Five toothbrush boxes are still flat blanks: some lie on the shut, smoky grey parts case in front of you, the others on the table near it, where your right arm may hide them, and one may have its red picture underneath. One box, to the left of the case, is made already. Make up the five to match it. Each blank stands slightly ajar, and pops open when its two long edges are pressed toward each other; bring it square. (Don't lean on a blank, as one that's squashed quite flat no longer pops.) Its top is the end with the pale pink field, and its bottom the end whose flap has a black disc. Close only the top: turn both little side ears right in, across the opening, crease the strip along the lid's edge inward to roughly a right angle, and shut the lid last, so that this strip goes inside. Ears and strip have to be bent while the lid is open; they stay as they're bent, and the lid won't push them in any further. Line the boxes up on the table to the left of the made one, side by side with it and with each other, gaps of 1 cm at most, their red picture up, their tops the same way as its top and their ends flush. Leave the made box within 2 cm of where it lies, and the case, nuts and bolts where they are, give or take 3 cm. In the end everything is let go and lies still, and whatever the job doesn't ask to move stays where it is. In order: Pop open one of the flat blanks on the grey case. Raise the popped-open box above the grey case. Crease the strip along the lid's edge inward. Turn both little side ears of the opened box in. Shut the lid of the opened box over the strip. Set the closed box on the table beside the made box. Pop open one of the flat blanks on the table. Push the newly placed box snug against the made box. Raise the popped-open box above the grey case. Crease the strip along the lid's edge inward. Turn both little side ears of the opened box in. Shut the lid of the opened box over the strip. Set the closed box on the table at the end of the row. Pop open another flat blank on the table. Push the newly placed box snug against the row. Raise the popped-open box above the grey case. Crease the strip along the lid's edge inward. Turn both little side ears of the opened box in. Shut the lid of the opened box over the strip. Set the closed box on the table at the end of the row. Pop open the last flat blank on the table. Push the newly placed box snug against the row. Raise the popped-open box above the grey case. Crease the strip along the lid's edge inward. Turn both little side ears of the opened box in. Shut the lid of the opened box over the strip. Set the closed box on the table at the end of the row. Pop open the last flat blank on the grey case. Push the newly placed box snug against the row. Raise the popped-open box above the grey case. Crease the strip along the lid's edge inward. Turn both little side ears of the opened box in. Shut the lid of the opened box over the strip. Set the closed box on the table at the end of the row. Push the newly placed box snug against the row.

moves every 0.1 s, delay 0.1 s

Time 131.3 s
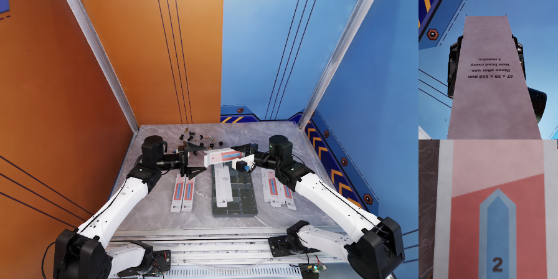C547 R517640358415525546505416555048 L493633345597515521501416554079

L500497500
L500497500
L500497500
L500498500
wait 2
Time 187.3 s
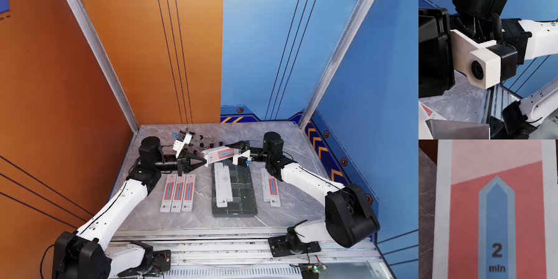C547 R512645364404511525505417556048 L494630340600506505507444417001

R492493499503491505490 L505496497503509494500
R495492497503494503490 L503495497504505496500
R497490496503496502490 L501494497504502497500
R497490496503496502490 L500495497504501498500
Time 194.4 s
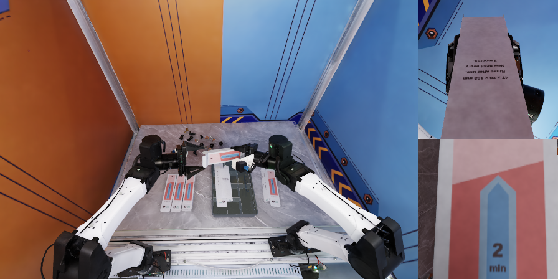C547 R517640357415526546504416554048 L492632345597515521501416554078

hold
L501499499500499500460
L501499497500499500460
L501499497500499500465
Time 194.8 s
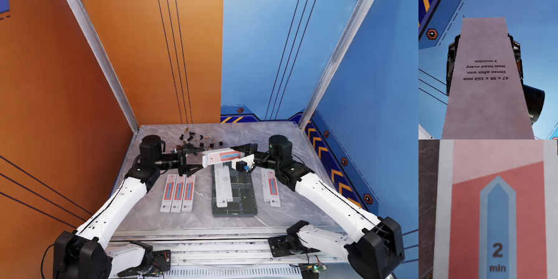C547 R517640357415526546504416554048 L492632345597515521501416554052

L501499497500500499485
L502500497500500499492
L503501498
L507501499
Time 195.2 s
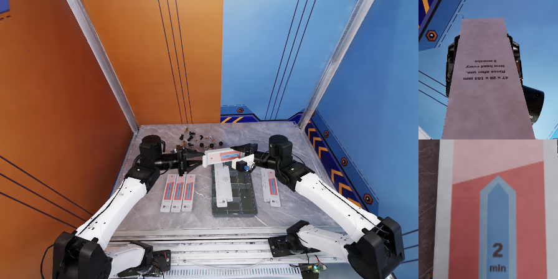C547 R517640357415526546504416555048 L492632345596515522501415553027

L510502501
L512503502
L513504503
L510504502
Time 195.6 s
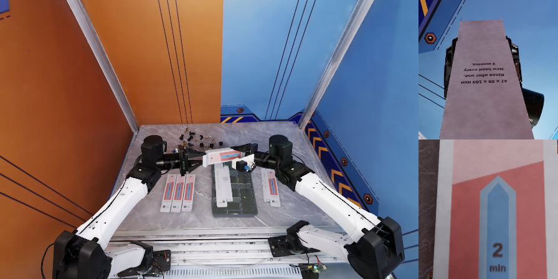C547 R518640358415526546505416555048 L493632346596515523500415553027

L508503499
R498499498 L499501494
R498499498 L491499491
R498499498 L486497488
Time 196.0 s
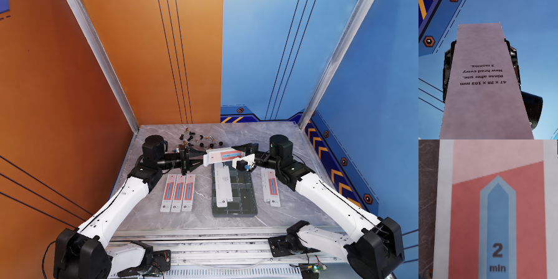C547 R518640358416526547505416555048 L494633347596515524500415553027

R499499499 L483496485499503499500
R501499500 L483498487
L488502489498502500500
R502499502 L491504491
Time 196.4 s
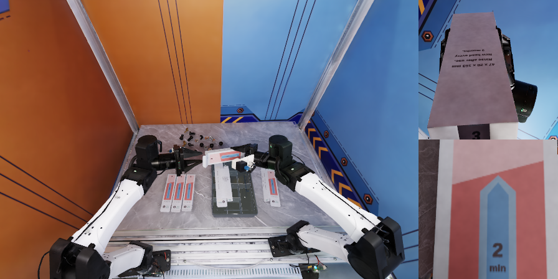C547 R517640357415526546504416555048 L489630344596514524500414552027

R501499501 L492504491498500501500
R501499501 L491502491498499502500
L490501491
L490501492499498502500
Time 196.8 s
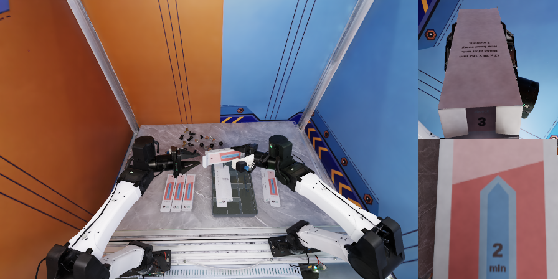C547 R517640357415526546504416555048 L487630342596515524500415553027

L491500494
L494499495
L496499497
L497499498
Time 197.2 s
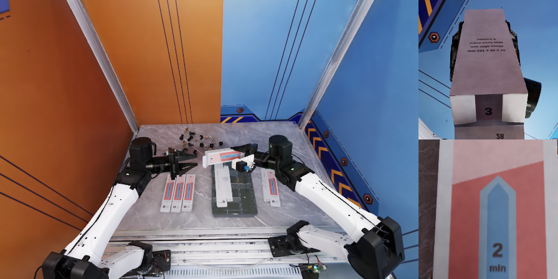C547 R517640357415526546504416555048 L485630341595517525501416553027

L497499498
L498498498
L499498498
hold
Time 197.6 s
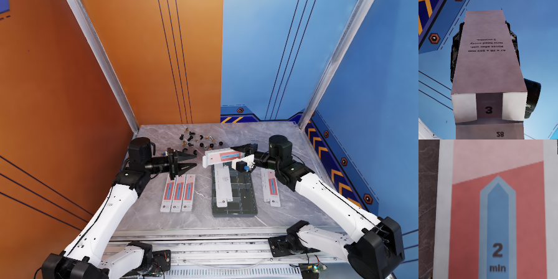C547 R517640357415526546504416555048 L484630341595517525501415553027

hold
hold
hold
L499496493500496502500
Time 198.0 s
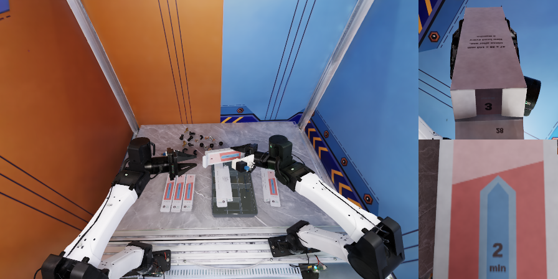C547 R517640357415526546504416555048 L484630341595517525501415553027

L497492486500492504500
L503488479500490506500
L509487477499489506500
L520493484497489507500
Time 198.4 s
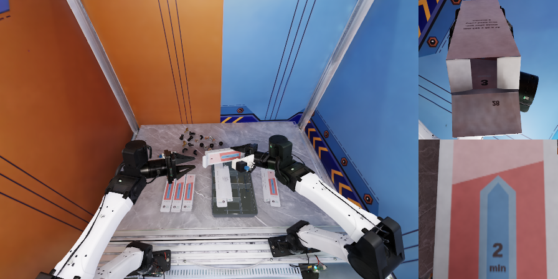C547 R517640357415526546504416555048 L484626335594518530501414551027

L525501494495487507500
L529509508495486506500
L529513518495485506500
L520514527496486504500
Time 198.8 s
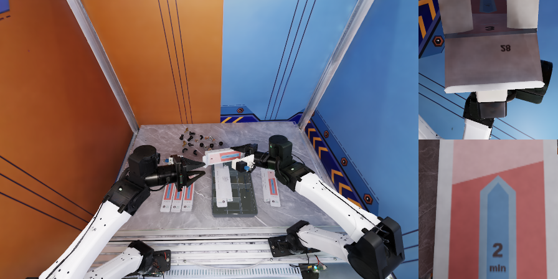C547 R517640357415526546504416555048 L494624328591524533504414551027

L513510530499488502500
L499506528501492499500
L490504526502496497500
L485506524501499496500
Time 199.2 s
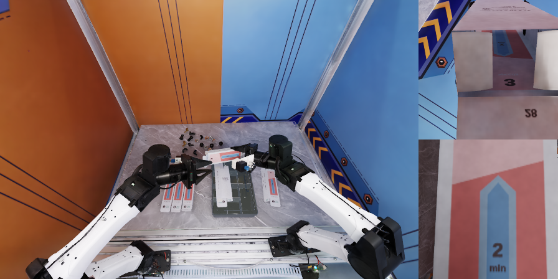C547 R517640357415526546504416555048 L497628334588528539503416554027

L485512520500503497500
L491516518500506497500
L495517517501507497500
L502516514501506498500
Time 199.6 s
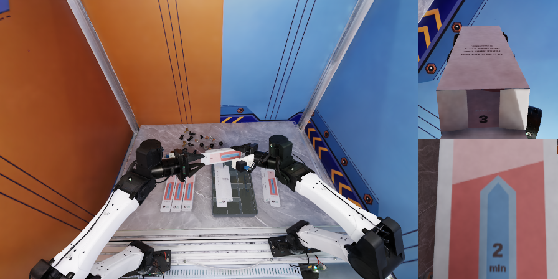C547 R517640358415526546504416554048 L492629341589525539500416554027

L506514513501505499500
L510512511
L512512511
L512510509
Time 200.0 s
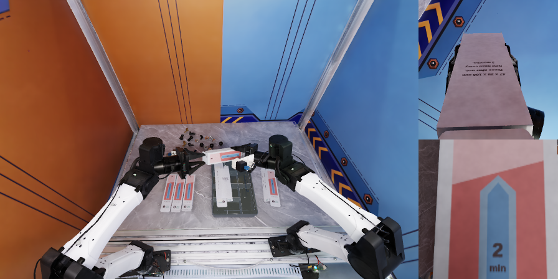C547 R517640357415526546504416555048 L492631344591524535501416554027

L512509508
L509508507
L506507506
R500500500 L498505501
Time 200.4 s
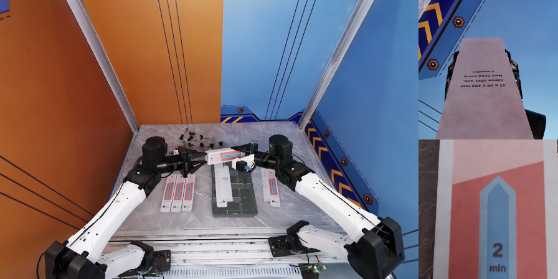C547 R518640358415526546504416555048 L494632345591523535501415553027

R499500500 L491503497
R494506500497504500490 L479504496497496504500
R488513501495509500490 L468506493495494509500
R481521502492515500490 L463511496492491514500
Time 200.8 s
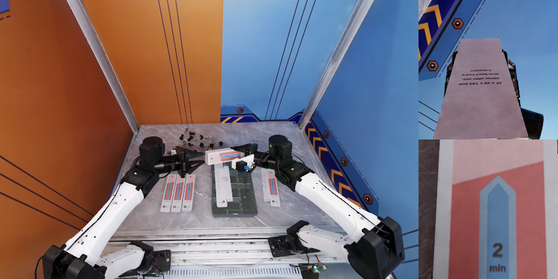C547 R516640357415526546504417555048 L490631345590524537501415553027

R480529506489521499490 L463513498491490518500
R480535510487525499490 L464519502490490522500
R482535514487528499490 L463526505489489524500
R483533514488530499490 L465532510489489526500
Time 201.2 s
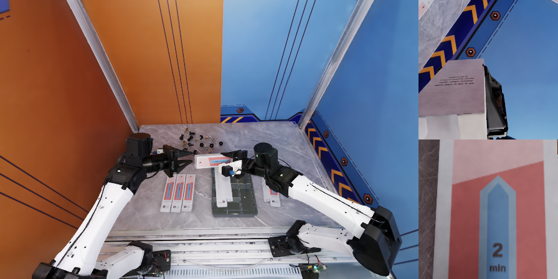C547 R506646354420531551508421561048 L479630345581538544508418556027

R483530514488531499490 L467538512489489527500
R482526514489531500490 L470539513491489528500
R480518515490531501490 L472538514493489529500
R479513514491531502490 L473536514495489529500
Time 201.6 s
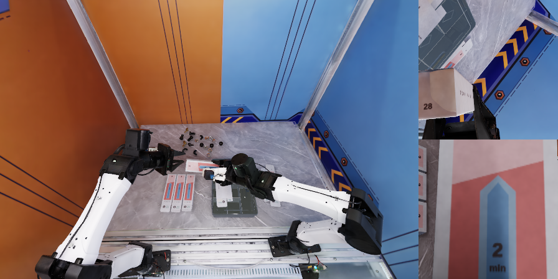C547 R496658354433543561517429568048 L470636349565558549520425563027

R480514512491530502490 L475534514497490529500
R491512511494524501490 L481527509497493522500
R494513510494522500490 L482523508499494520500
R496512508495520500490 L483519507500495518500
